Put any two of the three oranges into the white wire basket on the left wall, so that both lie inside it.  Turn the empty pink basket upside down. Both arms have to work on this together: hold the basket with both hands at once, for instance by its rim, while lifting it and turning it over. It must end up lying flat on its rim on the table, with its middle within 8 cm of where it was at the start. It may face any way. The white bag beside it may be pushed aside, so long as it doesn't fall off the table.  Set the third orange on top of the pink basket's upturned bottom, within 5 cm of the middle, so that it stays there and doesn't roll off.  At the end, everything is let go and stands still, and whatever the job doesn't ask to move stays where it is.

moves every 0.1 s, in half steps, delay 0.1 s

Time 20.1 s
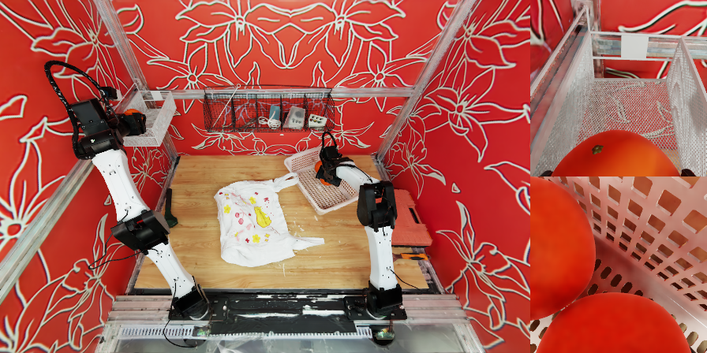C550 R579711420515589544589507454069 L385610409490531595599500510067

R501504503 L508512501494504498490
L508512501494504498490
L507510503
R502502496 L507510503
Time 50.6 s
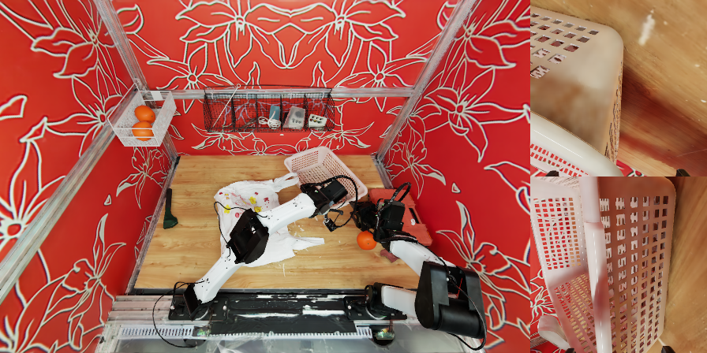C550 R589696370467552579520585452048 L552697376508581558417538460062

R495494554510508497500 L523510512501506492500
R495492550510508497500 L521502506501504492500
R499488540509508499500 L516504504499504493500
R501488535509506499500 L514506502498502495500
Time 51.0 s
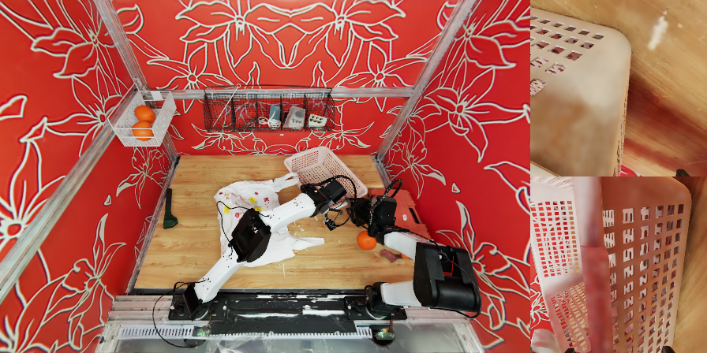C550 R587699376468551580521586453048 L553697377510580559417539461062

R503486525506506500500 L513508501498502495500
R501486518504506500500 L513508501498502495500
R501486513504506500460 L509508499
R502488512503504499460 L504508500
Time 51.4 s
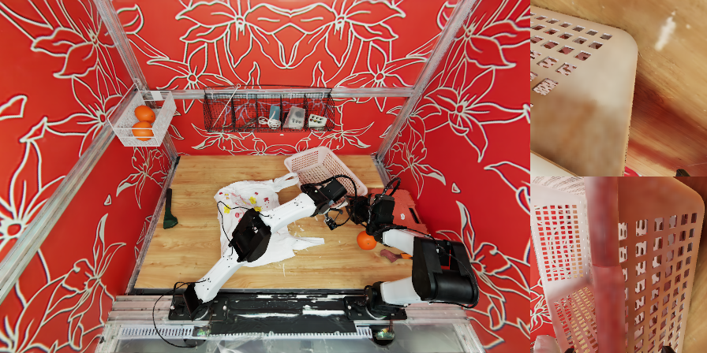C550 R587698378468550581521587454027 L554698378512580559417541462062

R502488512502504501474 L502506501
R503492510502504501490
R503492508502504501490 L498504499
R501492507502504501491 L496504498
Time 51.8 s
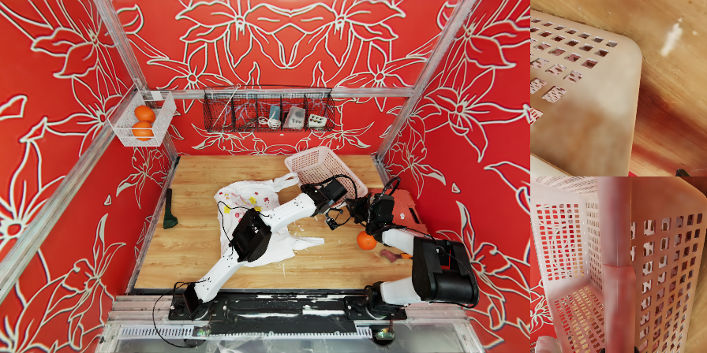C550 R587698378469550581521587455011 L555698378513580559417542462062

R501494507 L496506498499500502460
R502494505 L496504498499500502460
R500494504 L496504498499500502460
R501494503 L498502499499500502477
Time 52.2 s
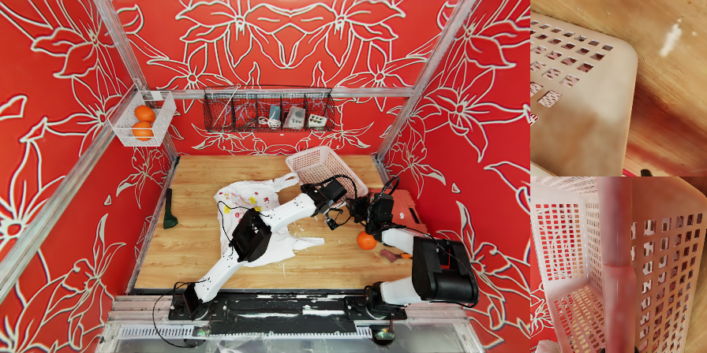C550 R588698379471550581520586454011 L554698378513580558417541462012

R499494502 L501500498500500500488
R499494502 L501500498500500500488
R499494502 L501500498500500500488
R499494502
R499494502
R497494501
R497494501
R499496502
R499496502
R497496501
R497496501
R497496501
R499496502
R499496502
R499496502
R497496501
R497496501
R497496501
R499496502
R499496502
R499496502
R497496501
R497496501
R497496501
R499496502
R499496502
R499496502
R497496501
R497496501
R499496502
R504490500 L503494499
R508484497 L508488497
R517466494504500495491 L521476496502500494490
R527450492506502491491 L531464498504502491490
